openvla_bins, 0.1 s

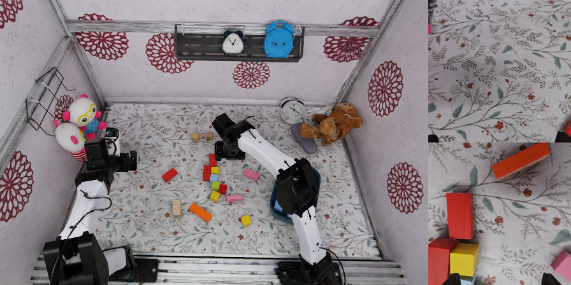R 53 54 1040, -8 34 94, 100 -2 9, 64. L -333 45 953, 2 -25 97, 100 2 -1, 89. Camera 981, 1 -57 -82

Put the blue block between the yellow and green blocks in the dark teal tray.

123 128 130 127 131 131 183 128 128 128 128 128 128 253
